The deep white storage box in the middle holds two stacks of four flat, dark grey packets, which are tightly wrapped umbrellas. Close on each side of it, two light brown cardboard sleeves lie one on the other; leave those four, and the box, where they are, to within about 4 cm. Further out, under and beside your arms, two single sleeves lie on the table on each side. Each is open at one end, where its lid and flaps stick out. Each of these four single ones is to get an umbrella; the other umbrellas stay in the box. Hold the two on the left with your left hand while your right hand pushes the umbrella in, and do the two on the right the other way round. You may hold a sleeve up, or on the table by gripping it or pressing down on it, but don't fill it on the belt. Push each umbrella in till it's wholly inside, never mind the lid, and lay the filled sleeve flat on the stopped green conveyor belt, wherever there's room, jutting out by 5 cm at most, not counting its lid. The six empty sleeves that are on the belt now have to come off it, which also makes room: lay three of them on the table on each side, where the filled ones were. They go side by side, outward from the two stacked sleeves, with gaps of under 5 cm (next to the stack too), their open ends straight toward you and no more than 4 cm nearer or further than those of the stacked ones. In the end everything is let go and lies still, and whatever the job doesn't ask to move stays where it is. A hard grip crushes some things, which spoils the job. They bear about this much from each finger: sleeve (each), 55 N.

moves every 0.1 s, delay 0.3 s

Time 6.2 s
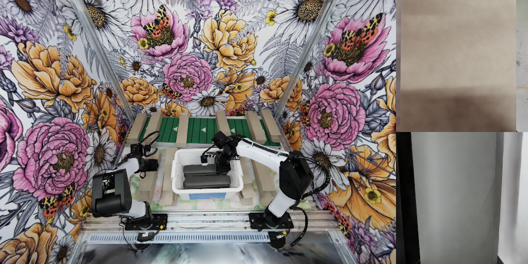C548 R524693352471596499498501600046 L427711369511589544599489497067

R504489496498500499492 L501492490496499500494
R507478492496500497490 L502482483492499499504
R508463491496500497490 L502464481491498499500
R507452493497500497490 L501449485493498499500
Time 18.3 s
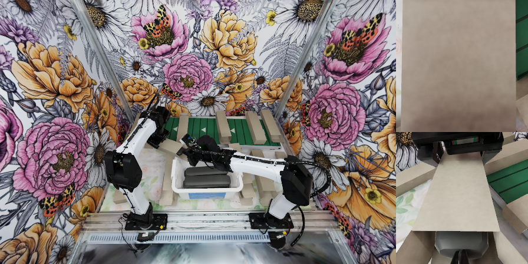C548 R478664364422544545551502586000 L443673384482596522550490586067

R492508501499500496500 L509501493498503499500
R492508501499500497500 L509500493498503499500
R493508501 L508501493498503498500
R492508501 L508501493498502498500
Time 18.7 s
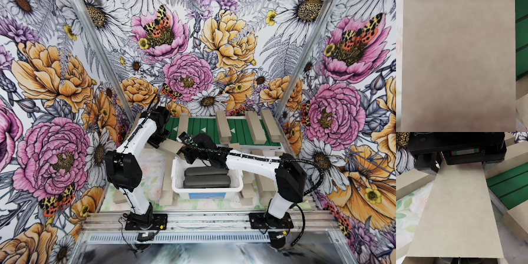C548 R476664365423545545551502586000 L443673385481596522550490586067

R492508501 L508501493498502498500
R492508501 L507501493498502498500
R492508501 L507501493498502498500
R492508501 L507501493498502498500
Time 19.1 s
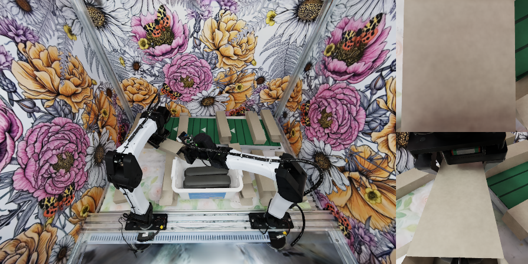C548 R476664365423545545551502586000 L444673385480595523551490586067

R490509503 L509501493498503498500
R488510504 L512501493498504497500
R487511504 L513501492498504497500
R487513504 L513501492498504497500
R488512503 L514502491497504496500
R489512503 L514502490497504496500
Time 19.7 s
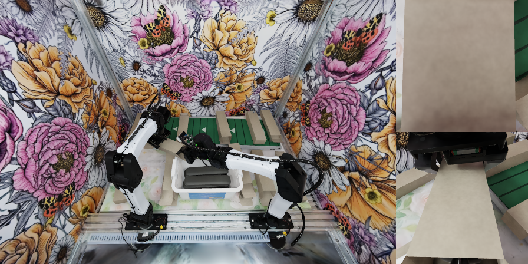C548 R476664365423546545552502586000 L443672385479595524551490585067

R489512502 L514502490496504495500
R489512503 L514502490496504495500
R489512503 L514502490496504495500
R489512502 L514502490496504495500
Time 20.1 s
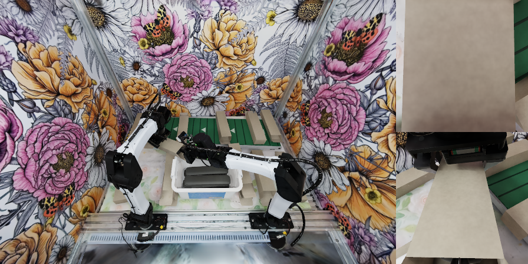C548 R476664366423546545552502585000 L443672386478594525551490585067

R489512502 L514502490496504495500
R489512502 L514502490496504495500
R501512495499500497504 L514502490496504495500
R513513488497499495500 L514502490496504495500
R531510480496500493500 L514503490496504495500
R548504473495501492500 L513502490496503495500
R564498477494507490540 L500495490495502498500
R574494483493512490540 L485487492495500501500
R584500496491519488540 L479476503497503503500
R591513503488523485540 L476468515501507504500
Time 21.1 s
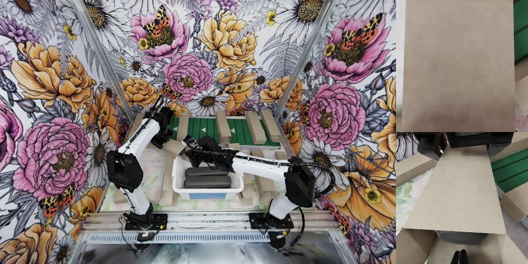C548 R485665360426550544552502585007 L449673384485596523555489583067

R593521506485525484540 L473469535505516505500
R592525504483525485528 L472473548508525507500
R589520502482523488513 L470480565511533509500
R585515500482521491505 L470483576514539511500
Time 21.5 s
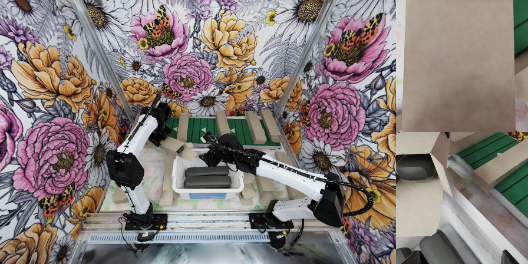C548 R513660360439557554568504573082 L447666386488597521560490579067

R582516500483520493500 L471484586519539512500
R578516500483518494500 L472482592523538513500
R575525499482517495500 L475481596528532514500
R572533499481515495500 L477480599532527514500
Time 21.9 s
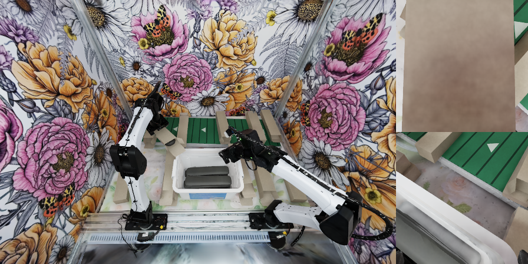C548 R542662365460569560587507549094 L441663405494595532583487555067

R568539498483514497500 L482487596533520512500
R564546498483513498500 L486491594534516511500
R559553496483512499500 L494507582528514508500
R554552498484511500500 L500518573523513506500
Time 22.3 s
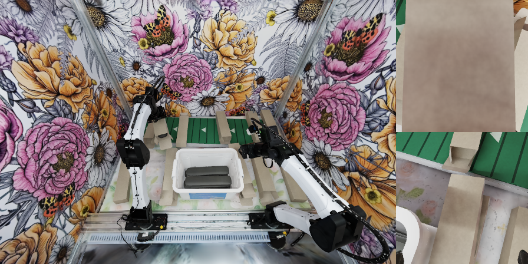C548 R569669368478578559597510523094 L438664430499586551596486525067

R540546496486508500500 L504527555515512505500
R529538496488505500500 L507532541509512504500
R514521497493501499500 L506528526505511503500
R504509498496498499500 L507522518503510503500
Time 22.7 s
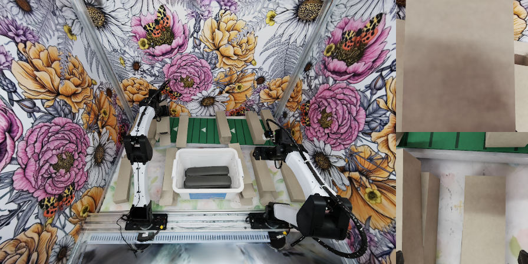C548 R591685368489587548599513500094 L441677448506579561599487508067

R499503498498497499500 L502507516505506503500
R499503497498497500500 L496499516507503504500
R499503497497498500500 L491491516508500504500
R498503496497498500500 L488487516509499503500
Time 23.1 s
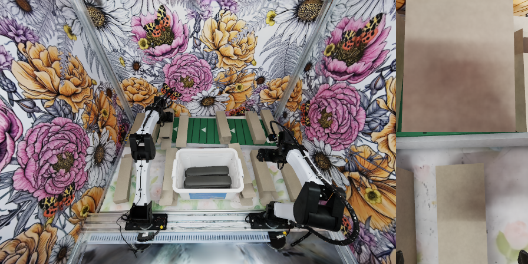C548 R594689368490589545599512497094 L445692449512583554599487498067

R498503496497497500500 L487487516509499503500
R498503496497498500500 L487487516509499503500
R498503496497498500500 L487487516509498503500
R498502497 L487487516509498503500
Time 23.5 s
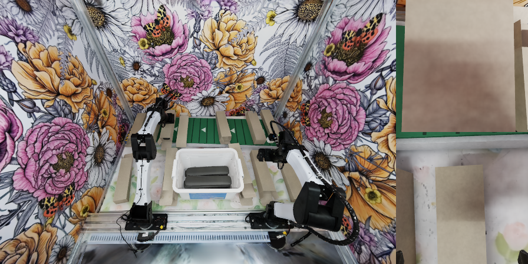C548 R594689368490589545599512498094 L446693449513584553599487496067

L488488515508498503500
L490490512506498502500
R500498501 L491492509504498502500
R500498502 L492494506503498501500
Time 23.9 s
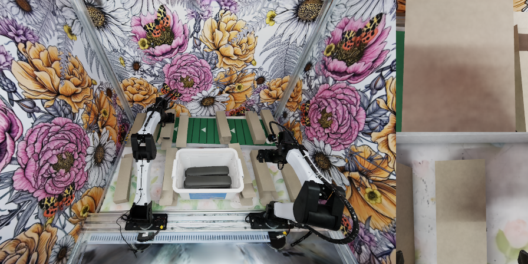C548 R594690367490590542599512499094 L446692451513582556599488495067

R500498502 L495498503
R500497502 L498502500
R500497502 L500503499
R501498502 L501503498
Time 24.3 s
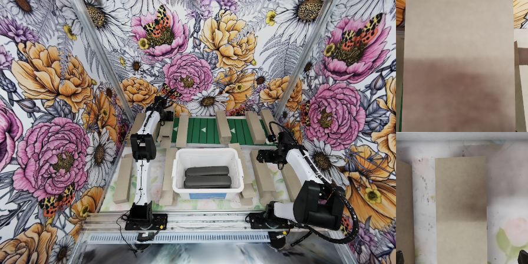C548 R594691367490590542599512499094 L444689454511579560599490496067

L502503498
L501503498
L501503498
L501503498
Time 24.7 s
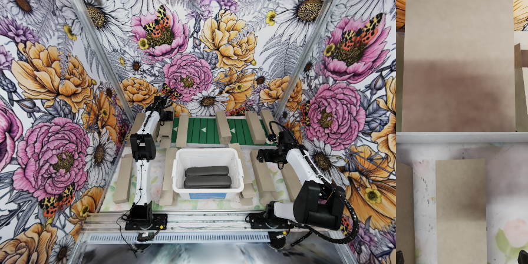C548 R594690367490590542599512499094 L444689454510579560599490496067

L502503498
L501503498
L501502498
L501502499
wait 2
L501509502
L500517505
L500524508
L500529510
L500527509
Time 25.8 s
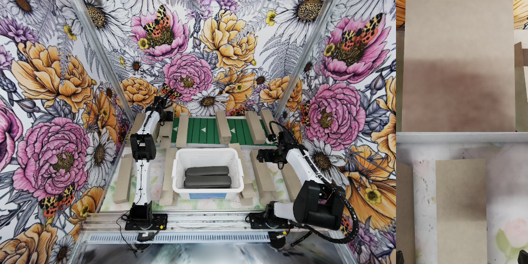C548 R594690367490590542599512499094 L444691454510580559599490496067

L500522507
L500512505
L499509503
L499504502501500501522
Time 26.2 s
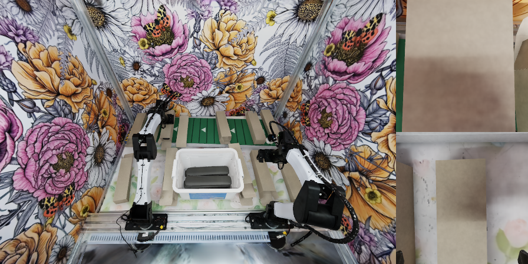C548 R594690367490590542599512499094 L444699455510581558599490497067

L499500502501500501522
L499497501501500501514
L499497501
L499498501
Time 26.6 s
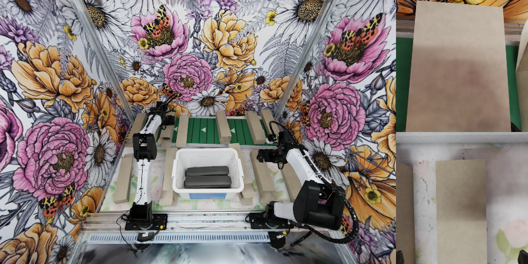C548 R594690367490590542599512499094 L444701456511580558599489497087

L499498501
L499498501
L499498500
L499498500
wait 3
